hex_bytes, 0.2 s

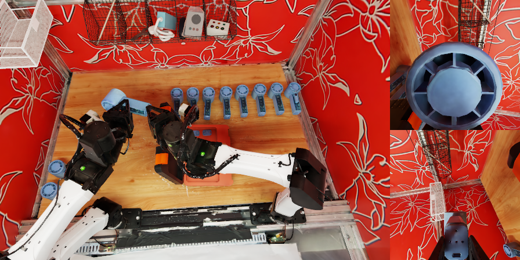R -139 585 372, -61 12 78, -3 98 -17, 27. L -218 588 398, 11 16 98, 2 -99 16, 30. Camera 888, 0 88 47, 100 0 0

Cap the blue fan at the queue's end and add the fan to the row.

8287FA7C07FD80D805C977EF8057FF8007F1801FFF
